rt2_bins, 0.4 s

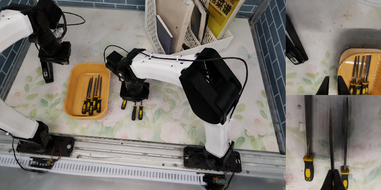R 203 -11 34, -3 -1 -100, -1 -100 2, 4. L 304 279 118, 12 1 -99, 9 -100 0, 17. Camera -96 -63 710, 43 3 -90, 9 -100 0

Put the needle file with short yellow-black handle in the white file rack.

0 149 101 151 140 74 135 255 128 128 128 128 128 128 210
